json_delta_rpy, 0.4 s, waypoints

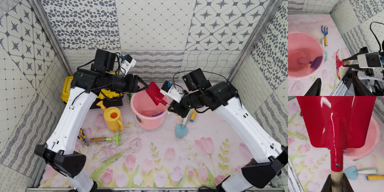R 300 -64 302, 31 50 -81, 85 -52 0, 18. L 339 67 392, 29 -79 -54, -45 -61 65, 55. Camera -108 56 889, 63 0 -78, 0 -100 0

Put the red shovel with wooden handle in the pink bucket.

{"right": {"position": {"x": -0.1, "y": 0.0, "z": 0.0}, "rotation": {"roll": 0.0, "pitch": 0.1, "yaw": 0.0}, "grip": 0.00}, "left": {"position": {"x": 14.1, "y": -45.2, "z": -28.6}, "rotation": {"roll": -0.1, "pitch": -0.5, "yaw": -0.2}, "grip": 0.60}}
